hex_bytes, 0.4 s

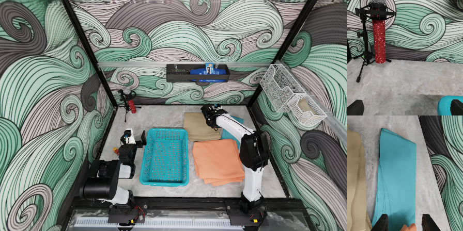R 326 732 554, 66 62 43, 75 -60 -29, 37. L -234 726 474, 4 4 100, 100 -9 -4, 94. Camera 881, 0 77 64, 100 1 0

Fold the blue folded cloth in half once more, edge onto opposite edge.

8018038017FD8067F9987800800800800800800000
